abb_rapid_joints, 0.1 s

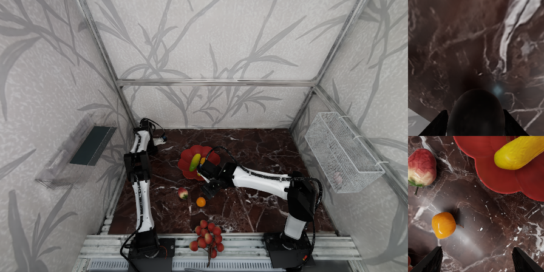R joints 58 104 80 -49 6 15, 231 29 113, 25 21 -94, 67 -75 2, 77. L joints 8 148 134 -62 -7 67, 546 399 28, 21 15 -97, -83 -50 -26, 60. Camera -136 78 907, 67 -3 -74, -5 -100 0
T_ROB_R: MoveAbsJ [57.7,103.5,80.4,-48.7,6.0,15.0], vmax, fine, tool0;
T_ROB_R: g_MoveTo 76.7;
T_ROB_L: MoveAbsJ [7.9,148.2,133.8,-62.2,-6.8,67.3], vmax, fine, tool0;
T_ROB_L: g_MoveTo 60.4;

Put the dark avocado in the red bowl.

T_ROB_R: MoveAbsJ [63.2,99.1,70.5,-37.9,0.5,0.3], vmax, fine, tool0;
T_ROB_R: g_MoveTo 78.8;
T_ROB_L: MoveAbsJ [8.3,147.4,133.4,-62.1,-6.7,67.3], vmax, fine, tool0;
T_ROB_L: g_MoveTo 53.1;
